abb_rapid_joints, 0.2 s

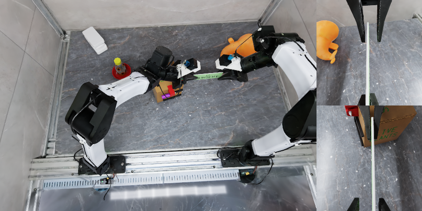R joints -3 97 79 -70 -41 -94, 319 -209 176, 5 66 -75, 100 -1 7, 25. L joints -38 112 71 6 44 32, 326 -103 161, 3 -92 -39, -99 1 -11, 3. Camera -21 53 804, 34 0 -94, -5 -100 -2
T_ROB_R: MoveAbsJ [-2.5,97.4,79.1,-70.2,-41.2,-93.6], vmax, fine, tool0;
T_ROB_R: g_MoveTo 25.0;
T_ROB_L: MoveAbsJ [-38.3,112.0,71.5,6.5,44.2,31.9], vmax, fine, tool0;
T_ROB_L: g_MoveTo 2.5;

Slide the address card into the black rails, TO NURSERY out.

T_ROB_R: MoveAbsJ [-2.1,96.4,79.2,-68.8,-40.1,-92.5], vmax, fine, tool0;
T_ROB_R: g_MoveTo 23.8;
T_ROB_L: g_MoveTo 0.0;
